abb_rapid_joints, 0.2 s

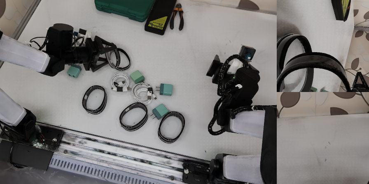R joints 3 84 14 54 7 3, 362 -296 107, 96 -5 -26, -6 -100 -3, 93. L joints -13 95 27 33 35 -69, 333 124 64, 53 -72 -45, 28 -35 89, 71. Camera -85 -81 698, 42 10 -90, 22 -98 0
T_ROB_R: MoveAbsJ [3.3,84.0,14.0,53.9,6.6,3.0], vmax, fine, tool0;
T_ROB_R: g_MoveTo 93.4;
T_ROB_L: MoveAbsJ [-13.4,95.2,27.1,33.1,35.1,-69.3], vmax, fine, tool0;
T_ROB_L: g_MoveTo 71.5;

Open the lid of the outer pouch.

T_ROB_L: MoveAbsJ [-13.4,95.2,27.1,33.1,35.1,-69.2], vmax, fine, tool0;
T_ROB_L: g_MoveTo 64.8;
